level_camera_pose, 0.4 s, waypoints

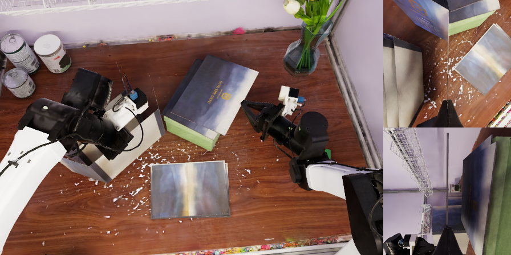R 124 709 404, -73 7 68, 6 100 -4, 1. L -170 675 298, 27 93 25, 69 0 -72, 1. Camera 874, -2 90 43, 100 2 0
R531677351427507568506600496001 L458669324527593525569500428001

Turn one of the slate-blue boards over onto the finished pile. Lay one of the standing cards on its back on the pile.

R531677351426507567506600496000 L458671323524594525571501429000
